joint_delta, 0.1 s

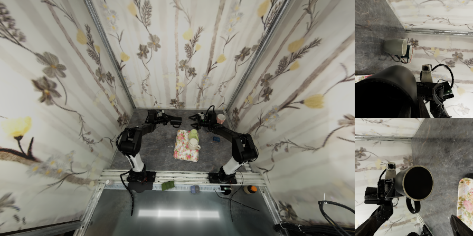R joints 14 95 59 9 -51 67, 397 -75 199, 36 88 -30, -10 -28 -95, 92. L joints -9 102 59 29 52 -81, 434 93 204, 44 -88 -17, 11 -14 98, 6. Camera -148 49 877, 65 0 -76, 1 -100 2

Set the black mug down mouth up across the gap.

R527479565236627325501 L516489591204466716494
